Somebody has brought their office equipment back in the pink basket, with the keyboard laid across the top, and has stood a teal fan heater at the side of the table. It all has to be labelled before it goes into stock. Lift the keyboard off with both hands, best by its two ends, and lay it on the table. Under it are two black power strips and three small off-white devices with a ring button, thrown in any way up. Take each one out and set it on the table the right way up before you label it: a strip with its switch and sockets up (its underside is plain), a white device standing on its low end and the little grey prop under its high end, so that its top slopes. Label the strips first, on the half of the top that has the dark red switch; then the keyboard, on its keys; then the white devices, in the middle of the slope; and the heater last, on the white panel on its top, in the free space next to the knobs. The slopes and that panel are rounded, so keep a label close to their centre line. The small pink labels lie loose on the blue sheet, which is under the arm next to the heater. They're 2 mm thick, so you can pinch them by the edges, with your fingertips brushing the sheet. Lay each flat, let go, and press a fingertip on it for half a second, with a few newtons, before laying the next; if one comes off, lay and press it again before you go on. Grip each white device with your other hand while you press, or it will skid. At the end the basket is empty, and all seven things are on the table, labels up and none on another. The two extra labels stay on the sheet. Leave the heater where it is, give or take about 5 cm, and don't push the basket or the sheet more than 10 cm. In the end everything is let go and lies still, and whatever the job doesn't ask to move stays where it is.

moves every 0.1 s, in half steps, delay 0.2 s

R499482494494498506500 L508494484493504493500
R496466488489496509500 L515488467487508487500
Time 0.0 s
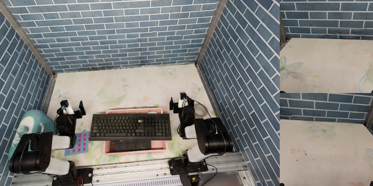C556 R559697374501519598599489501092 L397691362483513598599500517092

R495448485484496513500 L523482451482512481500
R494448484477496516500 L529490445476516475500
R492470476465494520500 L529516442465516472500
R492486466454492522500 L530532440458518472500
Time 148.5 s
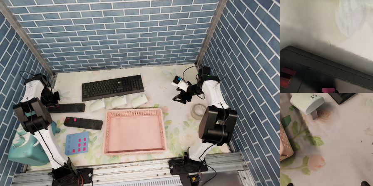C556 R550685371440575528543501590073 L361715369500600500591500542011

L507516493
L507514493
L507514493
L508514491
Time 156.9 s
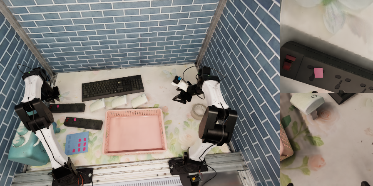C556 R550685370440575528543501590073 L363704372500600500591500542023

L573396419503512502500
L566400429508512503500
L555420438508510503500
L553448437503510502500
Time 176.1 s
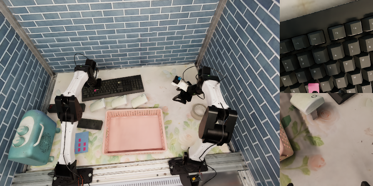C556 R550685370440575528543501590073 L421713403502598521600500493023

hold
hold
hold
L500508500
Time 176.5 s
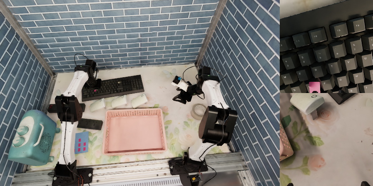C556 R550685370440575528543501590073 L421713403501598520600500494023

L500518500
L500520500
L501520498498500499500
L500512500
L501514498498500499500
L502520497496500499500
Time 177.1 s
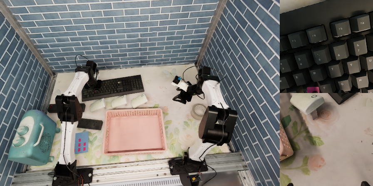C556 R550685370440575528543501590073 L421716402501598518600500494023

L502526494494500498500
L503530492491500499500
L502530494491500499500
L503530492491500499500
L501530491494500498500
L503530492494500498500
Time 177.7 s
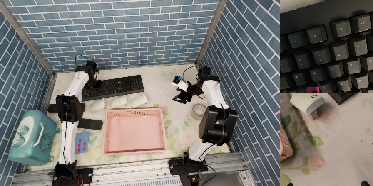C556 R550685370440575528543501590073 L421716402501598518600500494023

L503530492494500498500
L503530492494502498500
L503530492494502498500
L503530492494502498500
L503530492494502498500
L503530492494502498500
L503530492494502498500
L503530492494502498500
L503530492494502498500
L503530492494502498500
L503530492494502498500
R471504500499494502500 L503520495497502498500
R441506502499490502500 L504512498501502498500
R414508503501486503500 L503502502503502499500
R436510503499490502500 L503504502
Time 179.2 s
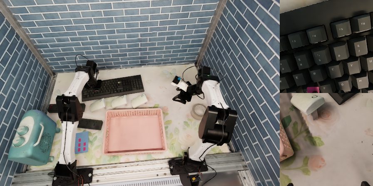C556 R548685370439575527542501591073 L421716402501598518600500494023

R441512506499492502500 L502494501
R437510509499494502500 L501482503504502498500
R421514510501490503500 L502472504
R438516507499492502500 L502472504
